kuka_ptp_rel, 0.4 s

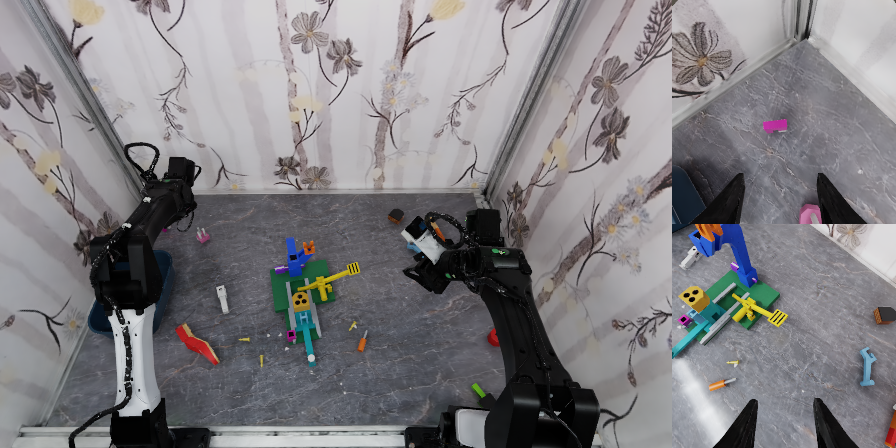R joints -5 74 64 -50 -36 -46, 316 -235 221, 46 54 -70, 77 -64 1, 38. L joints 2 136 120 -45 -30 -43, 570 414 112, 40 53 -75, 78 -62 -2, 50. Camera -128 -65 903, 64 0 -77, 0 -100 0

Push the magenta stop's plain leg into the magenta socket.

R: PTP_REL {A1 0.05, A2 -0.07, A3 -0.06, A4 0.03, A5 0.03, A6 0.05}
R: GRIP(38.9)
L: PTP_REL {A1 0.64, A2 2.17, A3 0.02, A4 2.47, A5 -0.04, A6 0.14}
L: GRIP(51.4)
